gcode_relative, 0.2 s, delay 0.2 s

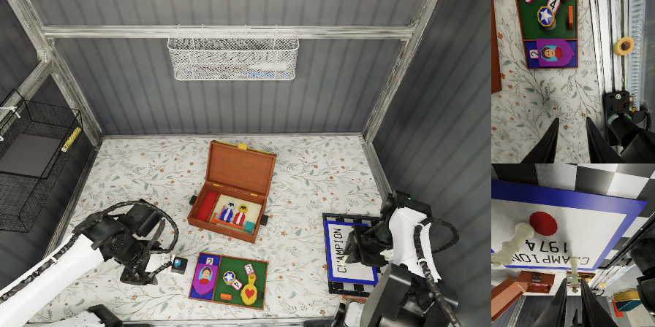R 170 -334 115, 0 34 -94, -100 1 0, 21. L 127 181 133, -4 -20 -98, -99 17 1, 40. Camera -122 -49 882, 63 -1 -77, -2 -100 0

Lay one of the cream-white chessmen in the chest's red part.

T1 G91 G1 X0.0 Y0.0 Z0.0 A0.0 B0.0 C0.0 S11.9
T2 G91 G1 X0.0 Y0.0 Z0.0 A0.0 B0.0 C0.0 S38.6
